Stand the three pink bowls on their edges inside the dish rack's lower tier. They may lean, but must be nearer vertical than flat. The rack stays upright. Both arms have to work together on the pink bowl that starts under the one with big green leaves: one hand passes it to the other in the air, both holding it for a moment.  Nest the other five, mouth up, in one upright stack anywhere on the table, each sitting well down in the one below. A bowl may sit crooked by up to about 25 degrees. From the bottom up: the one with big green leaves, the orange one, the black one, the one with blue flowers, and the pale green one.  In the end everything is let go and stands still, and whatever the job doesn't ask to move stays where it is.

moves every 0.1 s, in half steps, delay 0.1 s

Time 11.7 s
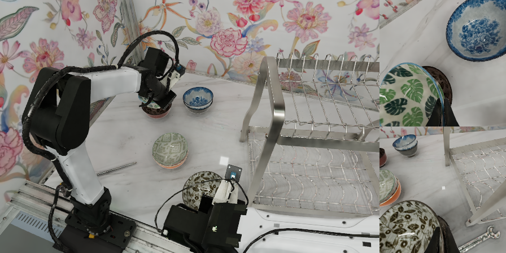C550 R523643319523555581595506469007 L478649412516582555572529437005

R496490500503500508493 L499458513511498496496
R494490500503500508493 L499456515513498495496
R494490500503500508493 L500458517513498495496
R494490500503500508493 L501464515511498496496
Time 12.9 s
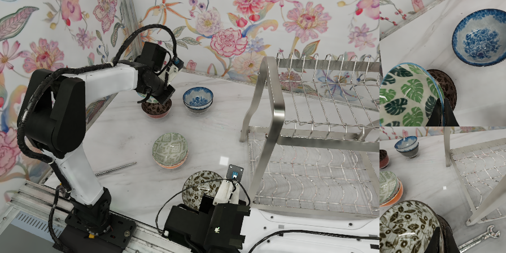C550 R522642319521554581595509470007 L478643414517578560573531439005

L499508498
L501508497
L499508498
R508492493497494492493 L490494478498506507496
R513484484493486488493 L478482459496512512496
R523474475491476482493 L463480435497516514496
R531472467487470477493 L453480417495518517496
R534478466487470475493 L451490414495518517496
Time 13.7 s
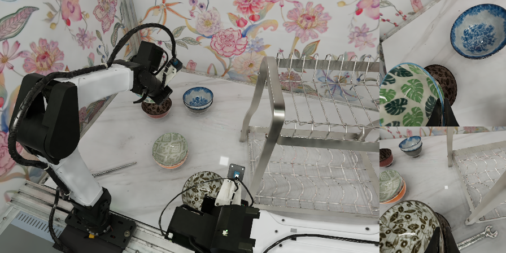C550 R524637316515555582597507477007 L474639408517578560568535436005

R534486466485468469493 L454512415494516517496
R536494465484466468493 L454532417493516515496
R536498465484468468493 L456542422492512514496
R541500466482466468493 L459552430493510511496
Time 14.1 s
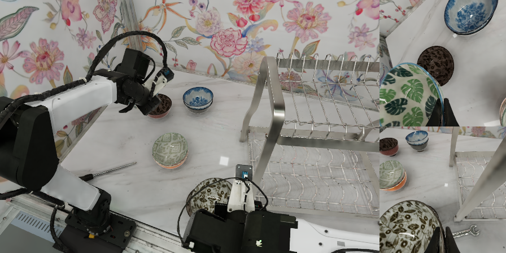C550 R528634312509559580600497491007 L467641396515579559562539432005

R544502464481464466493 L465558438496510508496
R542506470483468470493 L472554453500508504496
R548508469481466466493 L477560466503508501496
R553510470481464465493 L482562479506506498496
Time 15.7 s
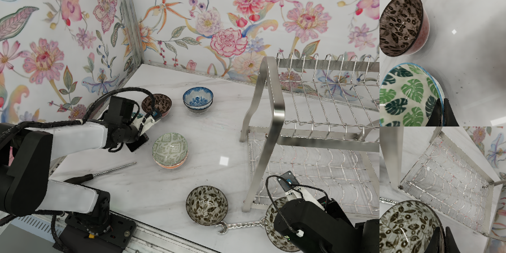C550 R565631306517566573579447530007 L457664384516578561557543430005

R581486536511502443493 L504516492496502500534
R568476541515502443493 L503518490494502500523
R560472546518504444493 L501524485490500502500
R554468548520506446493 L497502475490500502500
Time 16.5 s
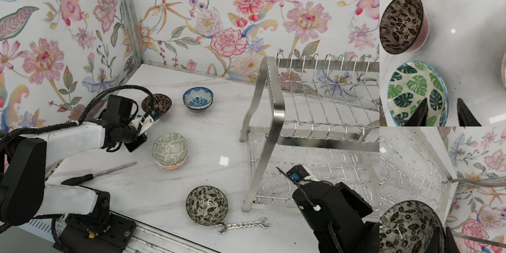C550 R585628316550541576547413515007 L458659384517579559559540430038

R532464535521514465493 L531470527466480466500
R528468530519512470493 L518494542462478465500
R525468527516512473493 L501496555463476464500
R518470521514508480493 L498486548474480469500
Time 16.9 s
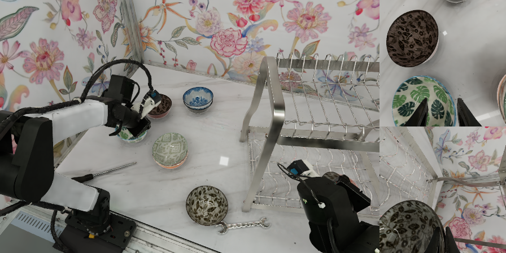C550 R589626320560527575533406507007 L460656392524584549571520432038

R514474520512506485493 L498480554478484470500
R512480521510504486493 L498480558478486470500
R512484521508504486493 L495482568478486470500
R510488522506502487493 L494486570478486470500
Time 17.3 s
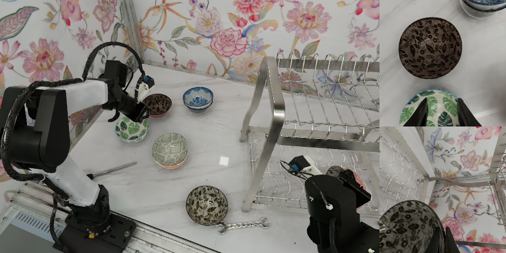C550 R591625322563520575527404503007 L458654404530584545578505438038

R508488523506500487493 L498488569477486468500
R506488523507498489493 L498490569477486468500
R503488526507496489493 L498492571479486465500
R499490532507492491493 L498494571479488465500
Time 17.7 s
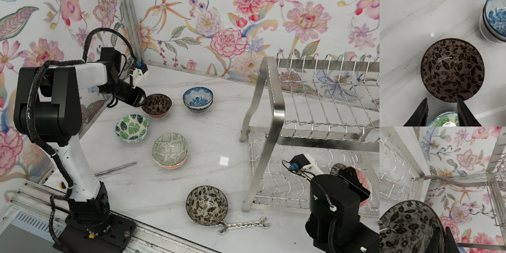C550 R594625324566516574521402503007 L455653418538583542582490444038

R495490534507488491493 L499494573477488466500
R496490540509484490493 L505494543481492473500
R495488544510482488493 L509494512485496482500
R493488551510478488493 L514496486487498488500
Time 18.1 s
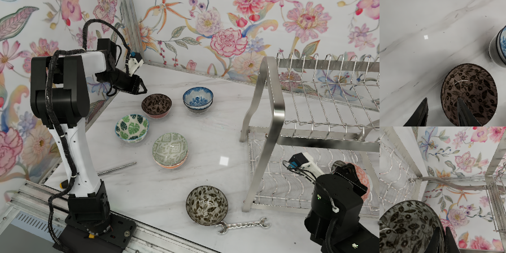C550 R595627328565513575515401504007 L454654428546580539583477449038

R493486556512476487493 L513494489490500491500
R494486560516474490493 L510494492493498492500
R497488561518474491493 L509494495493500494500
R501492568519476493493 L507494495494500496500
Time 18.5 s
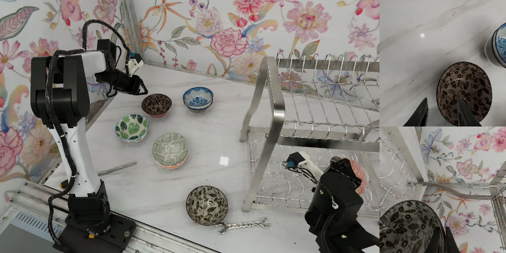C550 R597631335562512578509401508007 L455654427548580537583474450038

R505494573520476497493 L504496499
R510494579519478499493
R511486588522478502493 L501506497
R502466574525480504493 L499506498
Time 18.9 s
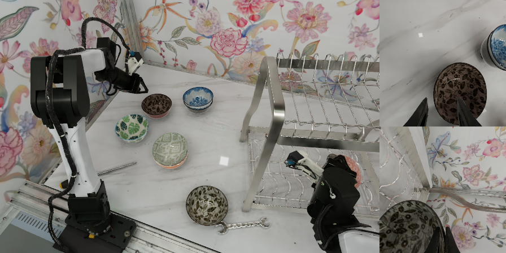C550 R602640345558515580509401512007 L455653427549580535582472451038

R501452583527484505493
R504466581521486505493
R510472586518490504493
R506470564518490504493
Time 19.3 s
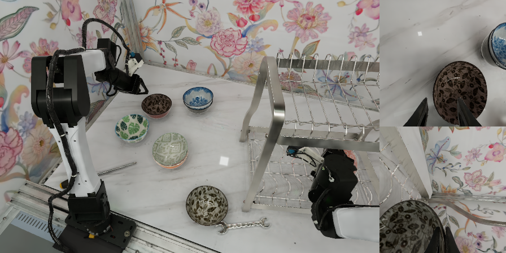C550 R604640355556514582511401509007 L455653426549580535582471451038

R504468552516492503493
R502470546513492501493
R503470550513494501493
R502474546511494502493
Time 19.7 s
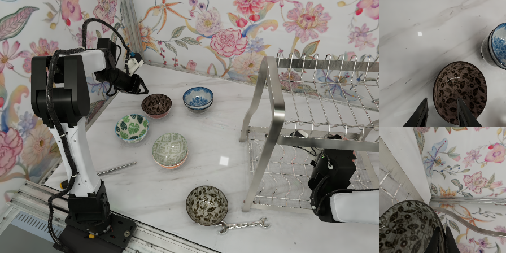C550 R605639361556513582512401507007 L455653427549580535582471451038

R502478540509494501493
R502480535507494502493
R502480533509494501493
R502482533509494501493
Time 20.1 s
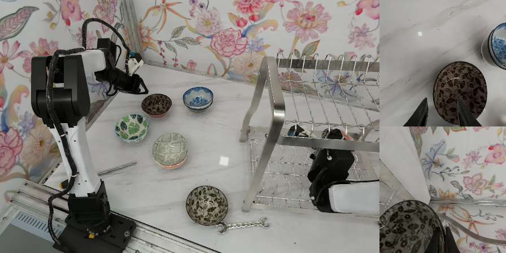C550 R606638364556513581513401507007 L455653427549580535582471451038

R502482533509494501493
R500482530508494499493
R498480524508492499493
R497480520508492499493
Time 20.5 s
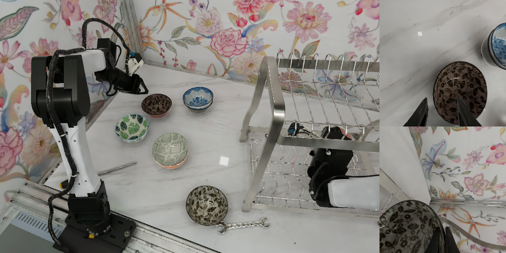C550 R607638366557514581514401508007 L455653427549580535582471451038

R498480518508492499493
R496478518511494500493
R496476518511494500493
R497478516511494500493
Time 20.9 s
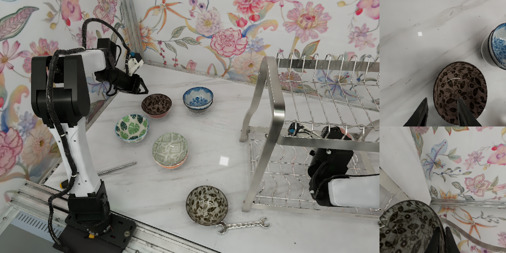C550 R607638367556514582514401508007 L455653427549580535582472451038

R497482510510496498493
R500486504508498499493
R499490503
R500492500
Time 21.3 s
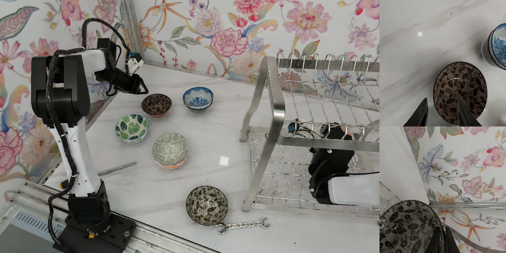C550 R607636369554511583514401504007 L455653427549580535582472451038

R500496500
hold
hold
hold
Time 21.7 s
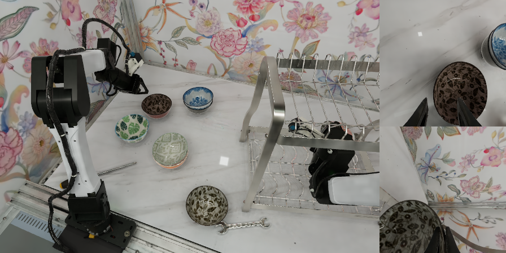C550 R607636369554510583514401503007 L455653427549580535582472451038

hold
R499510496 L503520508
R498518494 L506540515501500497500
R500528494 L511562517
R499538492 L515580512
R497540491 L517576500
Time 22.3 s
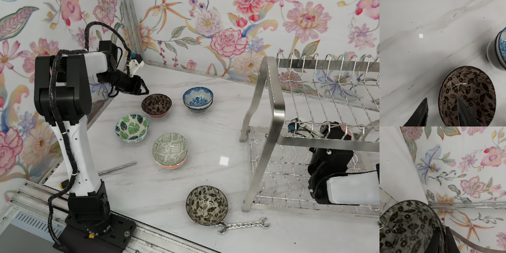C550 R607638369554509583514401502007 L455659430549579537582473450038

R493538488 L518564491
R491530488 L516542492
R490526489 L518530491
R485530488 L514520493499500496462
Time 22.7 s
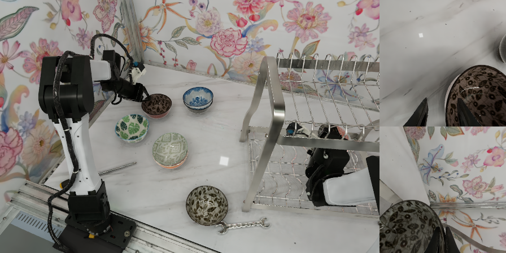C550 R606640370554508584514401501007 L456665431549579538582473450038

R483532487493502498493 L513518489495498498462
R488532485491504499493 L512518485492500496484
R491532486491502499493 L509520484491500499500
R495530487489502500493 L509520484493500498500
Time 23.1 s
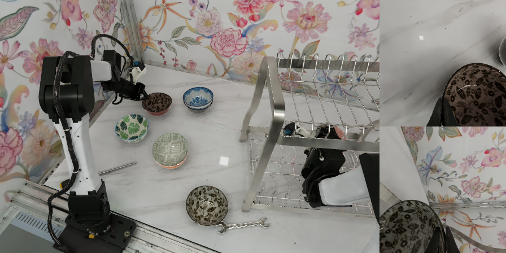C550 R605641370555506583513401499007 L456665431549578539582473450004

R495530487489500500493 L511520483493500498500
R495532487489500500535 L508502482491500499497
R495532487489500500535 L508486482491500499497
R496530489490500502525 L508456482493500498497
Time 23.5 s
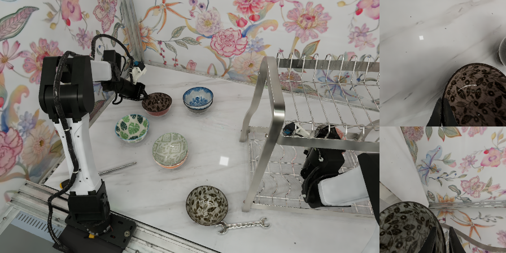C550 R604641369555506583512401499041 L456665431549578538582472450004

R497528492490500502500 L509426484493500498497
R491518482492502501500 L509426490
R485510471492502501500 L510430498
R471500451495502510500 L509444497506500498497
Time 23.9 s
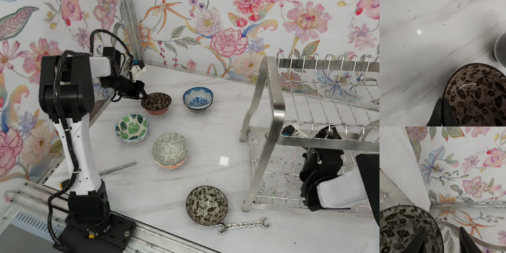C550 R602644367555510583512401503041 L456662430549580534582470452004

R464478437502504518500 L509452495506500498497
R460466427511506530500 L510450498508500499497
R460474425513506540500 L510452503510500498497
R477496444506508534500 L508464505508500497497
